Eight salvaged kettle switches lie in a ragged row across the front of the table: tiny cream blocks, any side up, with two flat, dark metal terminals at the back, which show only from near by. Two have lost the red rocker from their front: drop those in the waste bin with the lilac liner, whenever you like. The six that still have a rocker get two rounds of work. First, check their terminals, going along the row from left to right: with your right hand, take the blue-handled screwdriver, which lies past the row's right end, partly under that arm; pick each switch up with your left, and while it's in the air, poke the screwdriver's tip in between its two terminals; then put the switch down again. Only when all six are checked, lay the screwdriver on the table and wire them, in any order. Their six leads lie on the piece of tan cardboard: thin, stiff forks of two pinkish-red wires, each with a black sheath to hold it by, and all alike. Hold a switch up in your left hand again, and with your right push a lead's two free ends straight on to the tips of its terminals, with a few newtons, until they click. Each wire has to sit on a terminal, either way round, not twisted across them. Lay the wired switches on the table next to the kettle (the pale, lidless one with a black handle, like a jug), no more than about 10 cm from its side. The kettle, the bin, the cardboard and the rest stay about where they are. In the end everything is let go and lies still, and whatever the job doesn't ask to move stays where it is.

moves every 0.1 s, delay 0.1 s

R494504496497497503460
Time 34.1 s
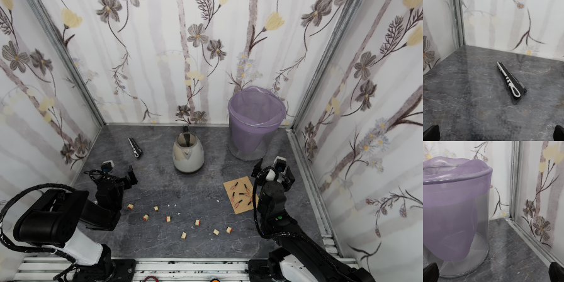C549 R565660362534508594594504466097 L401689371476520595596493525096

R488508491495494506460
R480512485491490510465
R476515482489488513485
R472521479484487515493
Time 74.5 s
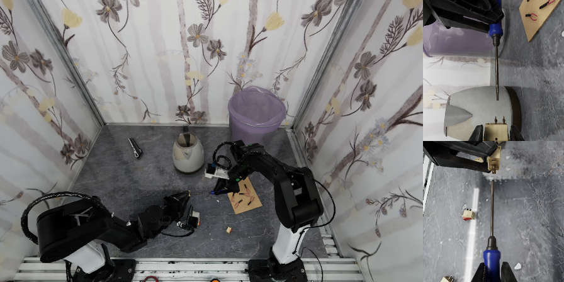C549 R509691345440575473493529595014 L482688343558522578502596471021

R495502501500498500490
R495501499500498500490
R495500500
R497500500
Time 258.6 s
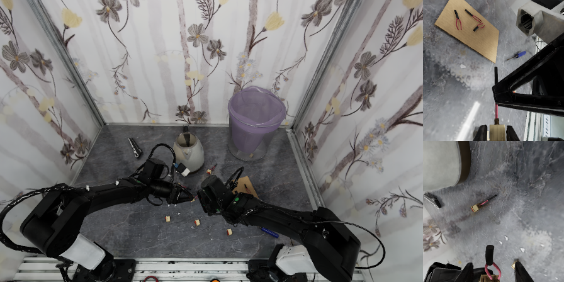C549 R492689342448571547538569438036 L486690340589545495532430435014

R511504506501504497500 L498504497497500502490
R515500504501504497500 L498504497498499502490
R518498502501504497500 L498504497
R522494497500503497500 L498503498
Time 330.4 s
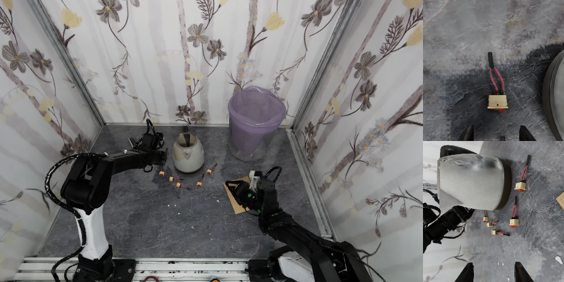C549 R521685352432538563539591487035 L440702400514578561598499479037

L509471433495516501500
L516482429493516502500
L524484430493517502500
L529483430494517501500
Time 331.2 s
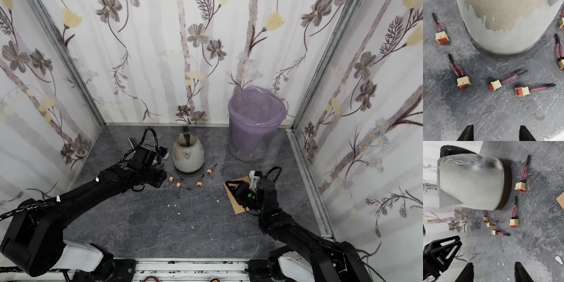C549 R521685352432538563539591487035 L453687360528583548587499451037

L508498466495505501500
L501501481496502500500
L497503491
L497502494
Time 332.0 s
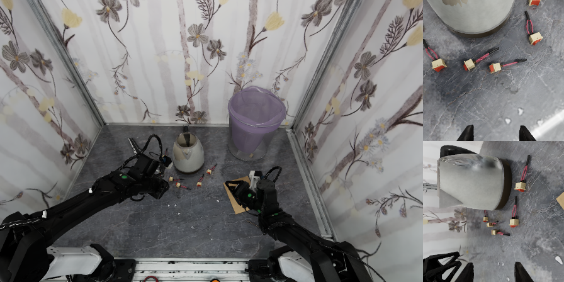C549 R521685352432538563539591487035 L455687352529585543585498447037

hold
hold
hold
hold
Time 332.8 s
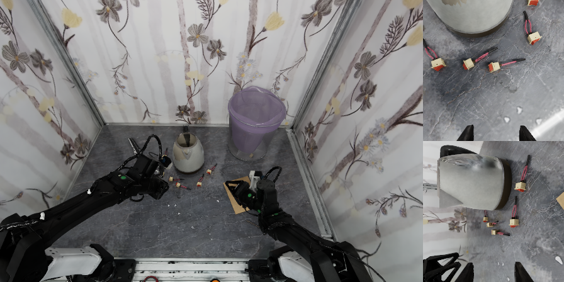C549 R521685352432538563539591487035 L456687352530585543585498447037

hold
hold
hold
hold
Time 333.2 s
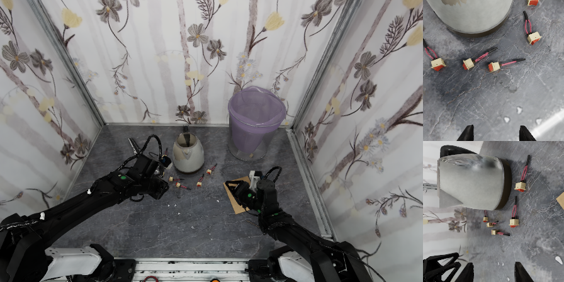C549 R521685352432538563539591487035 L456687352530585543585498447037

hold
hold
hold
hold
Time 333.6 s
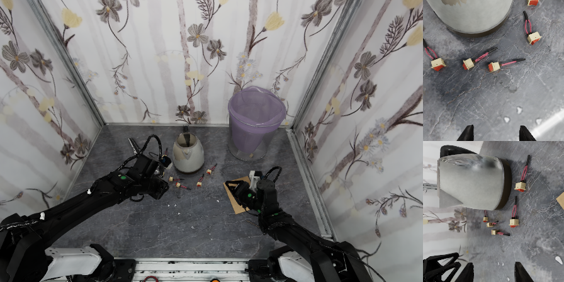C549 R521685352432538563539591487035 L456687352530585543585498447037

done
